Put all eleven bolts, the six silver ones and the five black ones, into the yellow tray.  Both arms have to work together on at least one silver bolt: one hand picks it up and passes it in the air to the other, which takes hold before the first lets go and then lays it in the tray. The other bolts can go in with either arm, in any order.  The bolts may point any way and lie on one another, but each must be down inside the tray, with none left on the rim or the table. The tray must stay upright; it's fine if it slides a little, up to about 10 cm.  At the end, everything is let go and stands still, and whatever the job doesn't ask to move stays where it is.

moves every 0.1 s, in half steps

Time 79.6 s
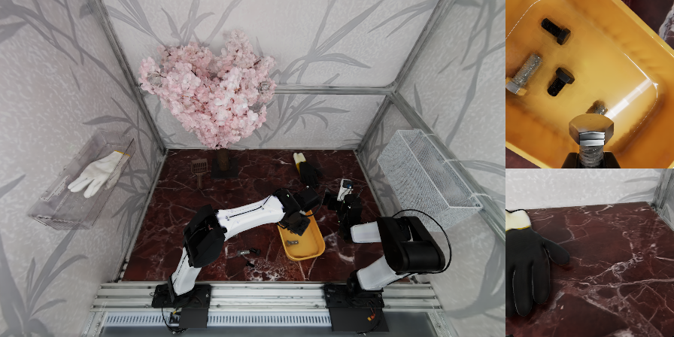C551 R600695378518533593598493484093 L544689333528594520577491437013

L551524481498486501490
L551534485498484501490
L563544488497484499490
L549536495500484500490
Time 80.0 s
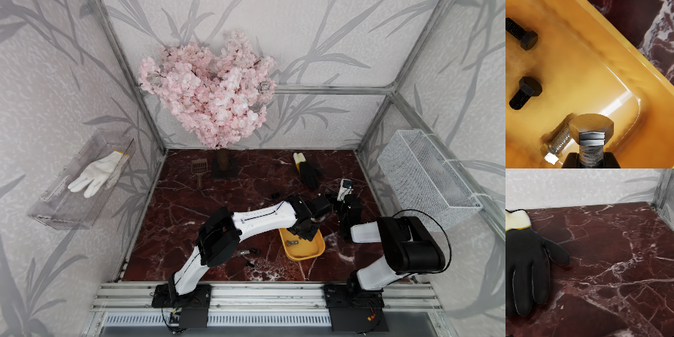C551 R600695378518533593598493484093 L552696330526595519580489441013

L538546494502488499490
L527548500503488496490
L524550503503490496490
L513560504502490499490
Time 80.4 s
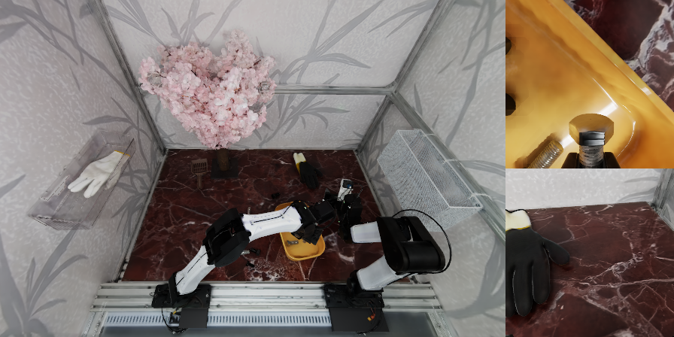C551 R600695378518533593598493484093 L556703329528594519582487444013

L505560502503492501490
L502550499503494501490
L504538500503496501490
L505530502504496500490
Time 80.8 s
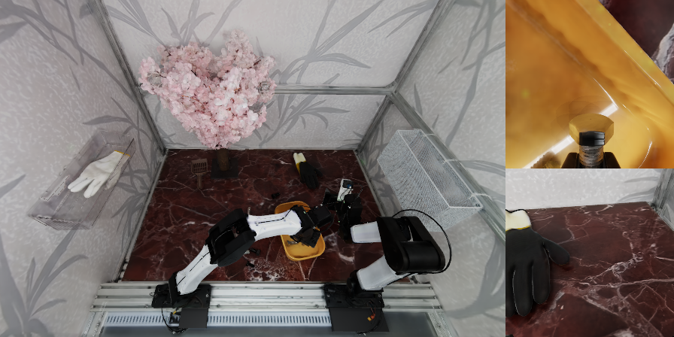C551 R600695378518533593598493484093 L556710329527594519582487444013

L504528500
L499526498504496503490
L499526498502496504490
L497526499502496504490
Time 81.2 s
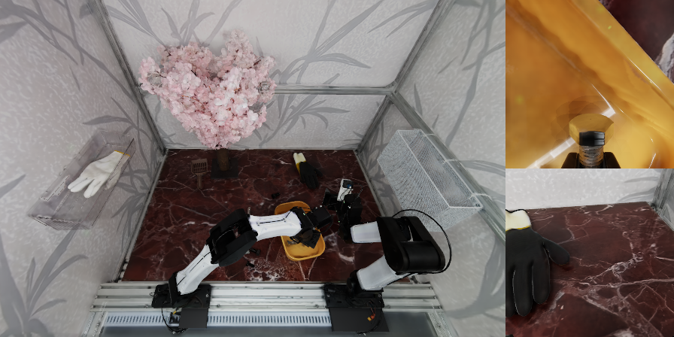C551 R600695378518533593598493484093 L557712330528594519582486444013

L496530497502496504490
L495526496503496505490
L495520496503496505490
L496514497502496504490
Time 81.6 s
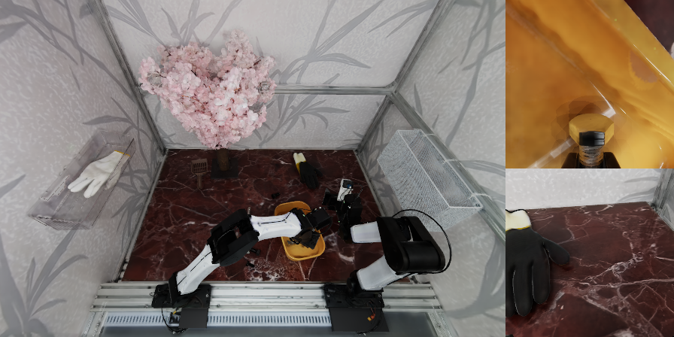C551 R600695378518533593598493484093 L557715330528594519582487444013

L496512497502496504490
L496512497502496504490
L496512497502496504490
L495512496502496504490
